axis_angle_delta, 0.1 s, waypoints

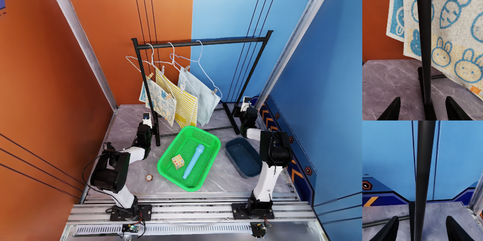R 583 -345 181, 99 -7 -9, -7 -100 0, 60. L 465 240 164, 98 1 -19, 0 -100 -2, 59. Camera -129 54 877, 64 -1 -77, -1 -100 0

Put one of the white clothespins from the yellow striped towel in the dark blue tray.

right position: 0.0 0.0 0.1; rotation: -0.64 -0.17 -0.75 0.2; gripper: 6.0
left position: 2.1 -0.3 2.0; rotation: -0.15 -0.98 0.10 5.0; gripper: 5.9
